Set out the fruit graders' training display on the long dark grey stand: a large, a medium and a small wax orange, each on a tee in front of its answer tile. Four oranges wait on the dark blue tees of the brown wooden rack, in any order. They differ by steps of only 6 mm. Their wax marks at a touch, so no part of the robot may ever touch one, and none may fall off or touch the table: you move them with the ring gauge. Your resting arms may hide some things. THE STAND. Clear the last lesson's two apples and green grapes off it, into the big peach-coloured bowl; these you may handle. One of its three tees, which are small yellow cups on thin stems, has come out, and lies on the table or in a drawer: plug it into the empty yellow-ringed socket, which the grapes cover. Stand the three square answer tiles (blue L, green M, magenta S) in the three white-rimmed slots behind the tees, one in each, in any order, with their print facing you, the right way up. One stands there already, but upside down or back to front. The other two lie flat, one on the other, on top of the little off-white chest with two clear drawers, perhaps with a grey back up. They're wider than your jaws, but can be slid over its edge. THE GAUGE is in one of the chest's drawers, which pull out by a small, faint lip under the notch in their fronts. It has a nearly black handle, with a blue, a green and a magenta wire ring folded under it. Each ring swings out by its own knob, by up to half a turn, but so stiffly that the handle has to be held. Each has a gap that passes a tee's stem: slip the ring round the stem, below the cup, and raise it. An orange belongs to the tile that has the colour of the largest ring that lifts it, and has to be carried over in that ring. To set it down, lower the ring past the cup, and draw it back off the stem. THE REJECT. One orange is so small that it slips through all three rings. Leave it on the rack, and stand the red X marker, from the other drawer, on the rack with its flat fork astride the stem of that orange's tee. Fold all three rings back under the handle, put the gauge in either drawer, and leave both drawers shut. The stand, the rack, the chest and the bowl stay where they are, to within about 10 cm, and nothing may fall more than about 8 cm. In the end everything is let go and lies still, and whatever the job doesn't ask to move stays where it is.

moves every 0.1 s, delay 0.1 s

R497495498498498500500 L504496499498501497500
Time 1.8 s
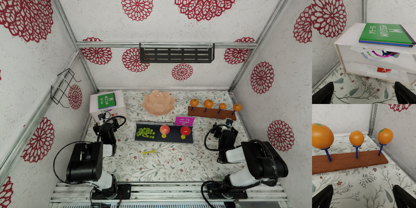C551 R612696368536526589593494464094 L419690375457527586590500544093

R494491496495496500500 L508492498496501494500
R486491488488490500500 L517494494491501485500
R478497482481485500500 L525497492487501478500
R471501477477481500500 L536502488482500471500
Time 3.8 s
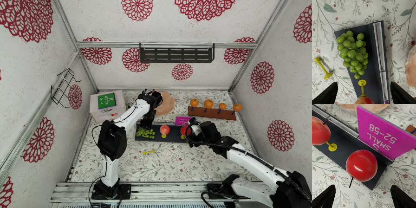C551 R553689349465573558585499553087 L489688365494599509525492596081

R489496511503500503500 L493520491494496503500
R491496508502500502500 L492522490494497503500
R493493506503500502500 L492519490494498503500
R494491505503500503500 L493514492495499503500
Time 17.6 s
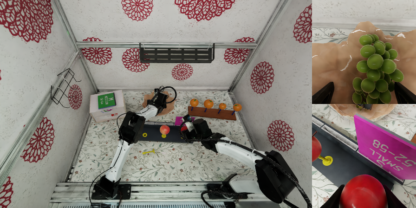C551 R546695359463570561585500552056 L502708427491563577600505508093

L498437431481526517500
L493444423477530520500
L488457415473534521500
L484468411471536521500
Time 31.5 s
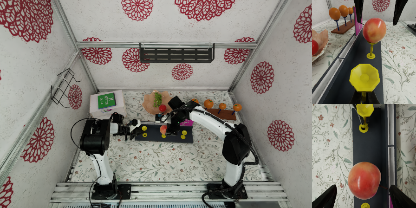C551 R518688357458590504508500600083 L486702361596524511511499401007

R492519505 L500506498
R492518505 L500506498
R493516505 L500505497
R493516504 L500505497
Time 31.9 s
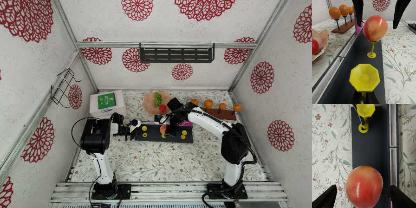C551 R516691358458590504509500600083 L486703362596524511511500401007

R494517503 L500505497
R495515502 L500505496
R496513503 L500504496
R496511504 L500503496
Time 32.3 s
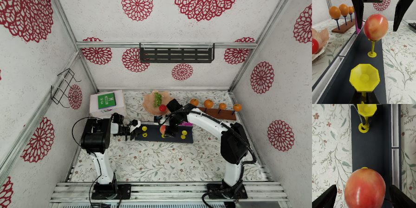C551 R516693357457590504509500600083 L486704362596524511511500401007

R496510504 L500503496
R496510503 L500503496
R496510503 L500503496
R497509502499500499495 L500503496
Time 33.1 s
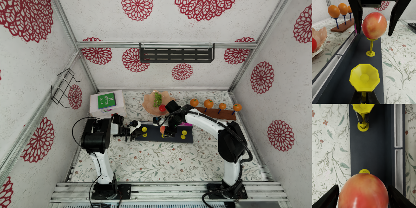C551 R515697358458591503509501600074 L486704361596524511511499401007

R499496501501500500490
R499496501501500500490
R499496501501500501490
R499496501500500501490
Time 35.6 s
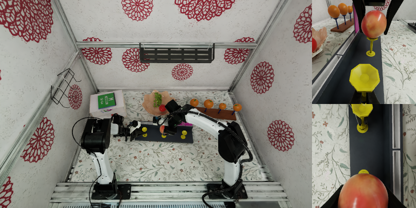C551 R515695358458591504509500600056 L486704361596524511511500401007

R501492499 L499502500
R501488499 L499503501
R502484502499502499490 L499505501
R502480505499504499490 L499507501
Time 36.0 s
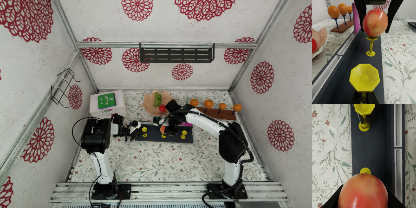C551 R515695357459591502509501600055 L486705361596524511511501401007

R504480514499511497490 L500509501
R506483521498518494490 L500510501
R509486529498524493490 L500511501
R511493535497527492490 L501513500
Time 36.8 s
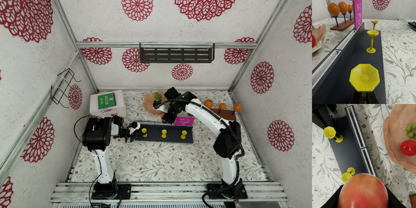C551 R516679372466593517542499591055 L485708361597523511511499401006

R510501548503530499490 L502505500
R509501551504530500490 L502505500
R507506539503522499490 L501505500
R505510539504520501490 L501504501
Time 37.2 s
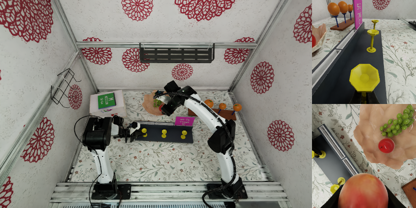C551 R517675384471591530564496576055 L485708361597523511511500401006

R504514542505519502490 L500504501
R502513542506517503490 L500503501
R500513550509517505490 L500503501
R499513554511517507490 L500503501
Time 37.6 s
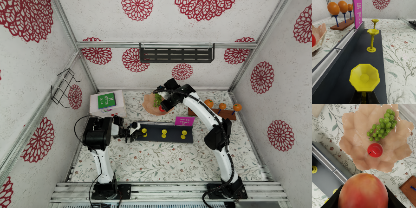C551 R518675392473589537576495565055 L485709361597523511511500401006

R497511552512515507490 L500503501
R496513556513515508490 L500503501
R495515558514515509490 L500503501
R495516559514514510490 L500503501
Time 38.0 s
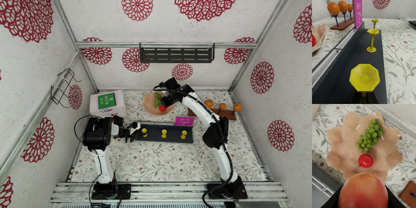C551 R518678403473584547584496555055 L485709361597523511511500401006

R498522558514514510490 L500503501
R500526557514513509490 L500502500
R501530557514513509490
R501529545511510507490
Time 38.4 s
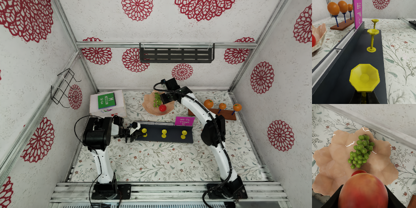C551 R517681414472577557589498546055 L485709361597523511511500401006

R504535540509510506490
R506535535508509505490
R505530533508508504490
R506533527506507502490
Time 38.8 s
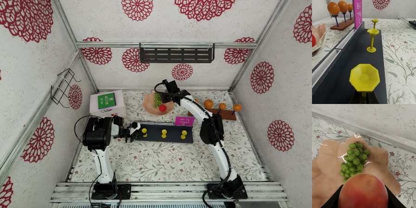C551 R518688423472571564592501539055 L485709361597523511511500401006

R506533521504505501490
R505533516503504500490
R505531514503504500490
R504530513502504500490
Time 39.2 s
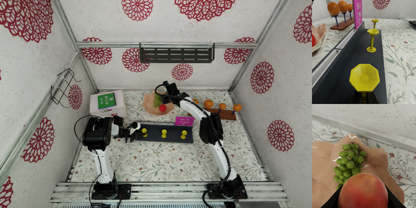C551 R519694427473569567593501536055 L485709361597523511511500401006

R504528513502504500490
R504526513502504500490
R505527511502503499490
R506529510501503499490
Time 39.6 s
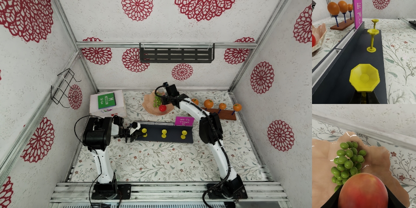C551 R519697427473569567593502536055 L485709361597523511511500401006

R506529510501503499490
R505524510502503499490
R505521511502503499490
R505520511502503499490
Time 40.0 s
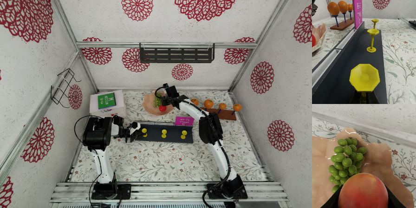C551 R519700427473569567593502536055 L485709361597523511511500401006

R505518511502503499490
R505518511502503499490
R505519510502503499490
R505517509501503499518
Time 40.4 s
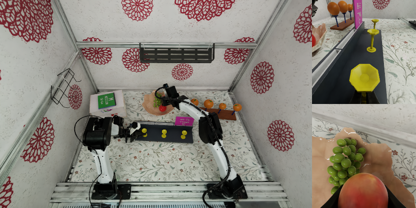C551 R519701428473569568594502535055 L485709361597523511511500401006

R504511506501502499518
R502502503501501500513
R499496502
R499496500
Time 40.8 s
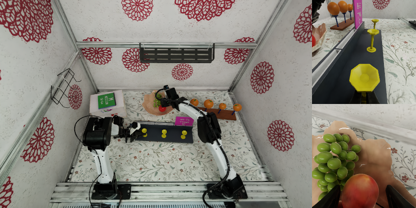C551 R521705430476569568594500533072 L485709361597523511511500401006

R499497499
R499498499
R499498499
R499498499
R499498499
R499498499
R499498499
R499498499
R499498499
R499498499
R499498499
R499498499
R499497499
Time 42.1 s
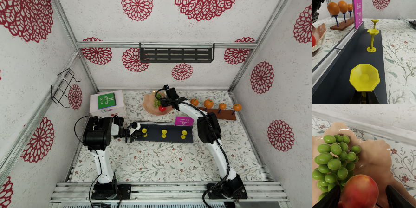C551 R521705430476569569594500533072 L485709361597523511511500401006

R499497500
R499497500
R499497500
R497495495500498500500 L500502500
R495492491499497499500 L500503500
R496488479497493498500 L500503500
R498482469494490497500 L500504500
R497473457493487496500 L500504500
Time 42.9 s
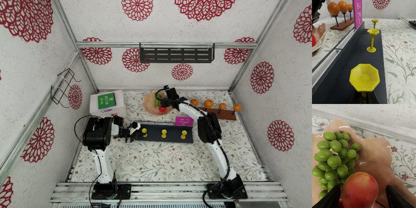C551 R521706429476570567594500533072 L485709361597523511511500401007

R495467450493484496500 L500505500
R494469451494485496500 L500505500
R494472455495486497500 L500505500
R495481467496489497500 L500504500
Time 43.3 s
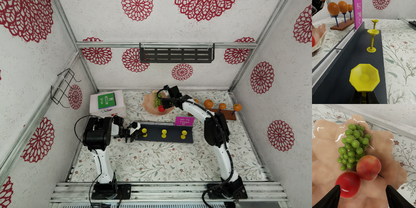C551 R521694416470574560590501544072 L485709361597523511511500401006

R498491475497492497500 L500504500
R499499484497494497500 L500503500
R499503487497496498500 L500502500
R498502490498496498500 L500501500
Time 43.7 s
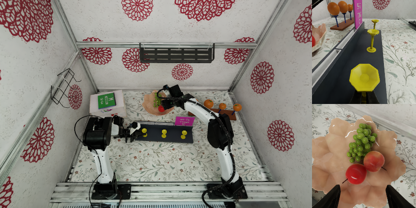C551 R520690411468576557587501549072 L485709361597523511511500401006

R498500492499497499500
R497499493500497499500
R497499493500497499500
R498499494 L500501500500499501518
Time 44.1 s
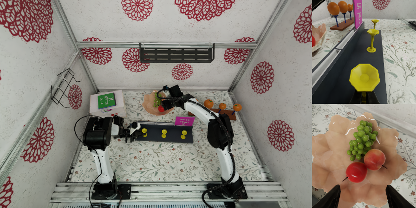C551 R521691410468577555587500550072 L485709361597523511511500401006

R498497496 L500501500500499501518
R499497498 L500499500500500500515
L500495497500501497500
L500495496500501497500
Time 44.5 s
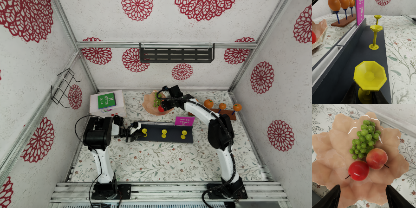C551 R520690408467577555586500552072 L485710362596527512513500401023

L500495496500501497500
L500495496500501497500
L500495497500501497500
L499495496500501497500
L497495496
L494495495
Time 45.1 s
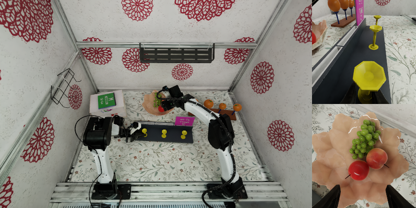C551 R520690408467577555586500552072 L485710362596526512512501401023

L491495494
L485493496
L482492498499500499500
L479489502500499499500
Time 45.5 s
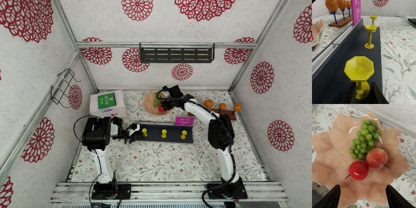C551 R520690408467577555586500552072 L483710359596526511511499401024

L479487505500497499500
L477486507500492500500
L475484511499487501500
L470478511499479502500
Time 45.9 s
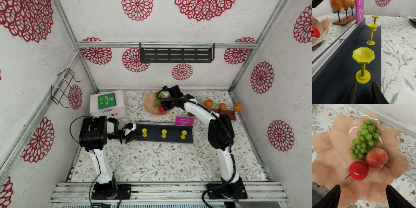C551 R520690408467577555586500552072 L478709359596526513514498401024

L466471514500473504500
L460468516499465505500
L454468521498459505500
L446470525496451505500
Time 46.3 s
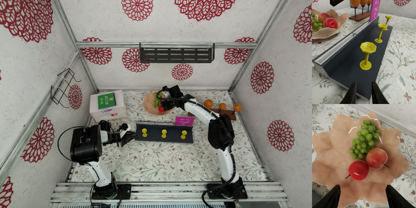C551 R520690408467577555586500552072 L468705356587533536540493409024

L440472529496446505500
L434474534498442505515
L429475537499439505515
L425478540500437505522
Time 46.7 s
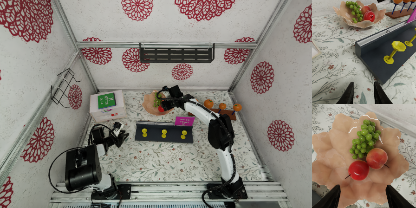C551 R520690408467577555586500552072 L454702360558544568579491439034

L422479542502436505515
L429482544504441505523
L436483545505446504515
L447484549507457504515
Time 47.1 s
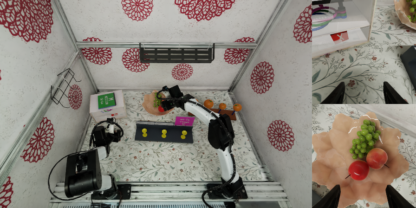C551 R520690408467577555586500552072 L438704367516554583599496483059

L456480551511465504507
L468480548513477503500
L477481543513485501500
L483479536513490501500
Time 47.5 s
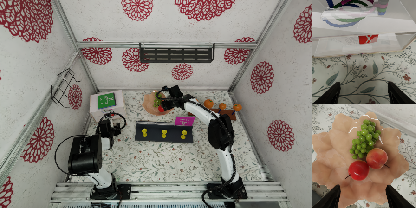C551 R520690408467577555586500552072 L426710378485559579599502517073

L487477532513493500500
L491474526513495500500
L493472523513496500500
L494471520513497500500
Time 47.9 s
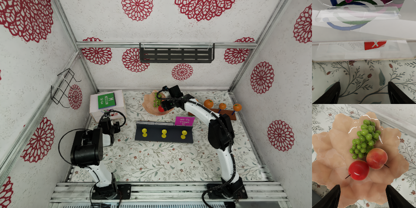C551 R520690408467577555586500552072 L424712382482559579598502521073

L494471520513497500500
L494472520512497500500
L495472519512497500500
L495475517511497500500
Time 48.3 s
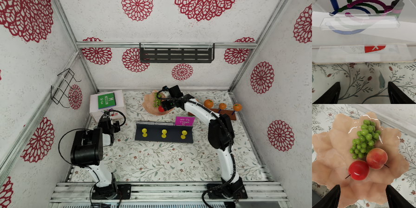C551 R520690408467577555586500552072 L424710383481557580598502522073

L497483510508498500500
L498490505505499500500
L500495502
L500498501
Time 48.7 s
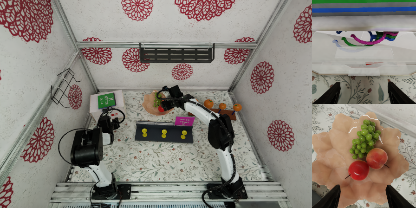C551 R520690408467577555586500552072 L423706387479551584597500524073

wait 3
L500502501
L500502502
L498504505
L497506507
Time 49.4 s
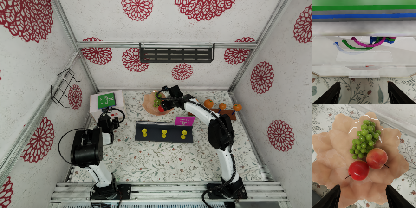C551 R520690408467577555586500552072 L422705387479549585597500524073

L497507506
L498507506
L499505507
L498505507
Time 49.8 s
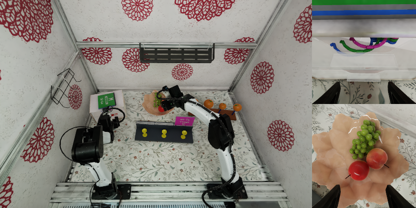C551 R520690408467577555586500552072 L422706389479550584597500524073

L498505506
L498505505
L499504503
L499503502
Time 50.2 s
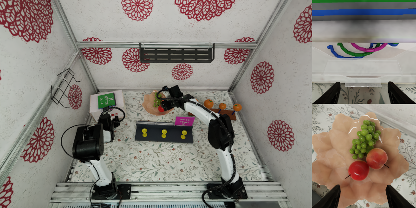C551 R520690408467577555586500552072 L422707391479549584597499524073

L499503501
L499503500
L499503500
L499503500
L499503500
L499502500
